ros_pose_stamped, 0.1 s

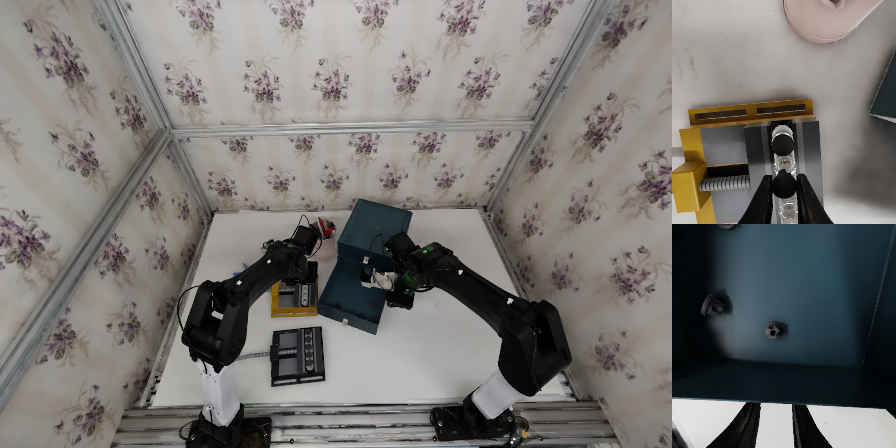R 284 -129 125, 11 22 -97, 94 -34 3, 24. L 397 125 78, 32 -5 -95, -10 -99 2, 16. Camera -114 34 904, 66 -2 -75, -5 -100 -2
right_pose: {position: {x: 0.2844, y: -0.1292, z: 0.1250}, orientation: {x: -0.812, y: -0.571, z: -0.107, w: 0.058}}
right_gripper: {position: 0.0236}
left_pose: {position: {x: 0.3968, y: 0.1247, z: 0.0777}, orientation: {x: 0.985, y: -0.050, z: 0.164, w: 0.016}}
left_gripper: {position: 0.0160}

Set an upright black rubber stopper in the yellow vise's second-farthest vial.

right_pose: {position: {x: 0.2942, y: -0.1282, z: 0.1210}, orientation: {x: -0.815, y: -0.566, z: -0.119, w: 0.050}}
right_gripper: {position: 0.0238}
left_pose: {position: {x: 0.3970, y: 0.1245, z: 0.0639}, orientation: {x: 0.987, y: -0.052, z: 0.151, w: 0.008}}
left_gripper: {position: 0.0119}
